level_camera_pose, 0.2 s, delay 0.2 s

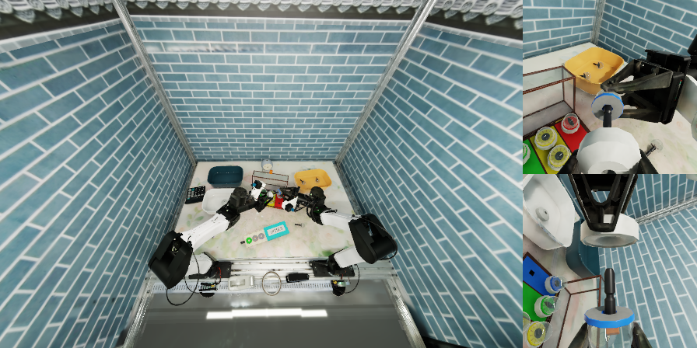R 112 691 443, -89 7 44, 9 -94 33, 31. L 41 674 402, 83 26 49, 54 -25 -80, 40. Camera 891, 1 77 63, 100 -1 0
R528673361411507544509406533031 L510668350583526549554475420040

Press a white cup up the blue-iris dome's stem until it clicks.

R528673361411507544509406532019 L513669353584527548554474420030
